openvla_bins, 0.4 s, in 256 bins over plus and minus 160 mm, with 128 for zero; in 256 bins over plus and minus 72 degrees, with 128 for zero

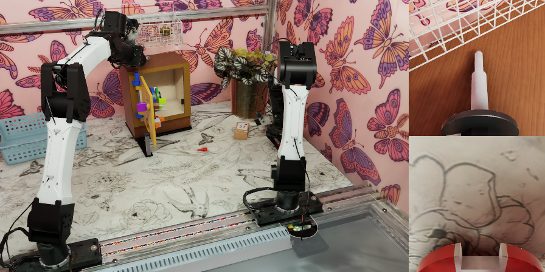R 291 25 1322, 23 84 49, 68 -50 54, 71. L -229 -259 1257, 23 1 97, 96 16 -23, 22. Camera 715, 0 -86 -51

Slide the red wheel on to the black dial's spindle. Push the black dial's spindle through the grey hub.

120 113 120 129 125 130 84 121 125 110 129 128 128 0
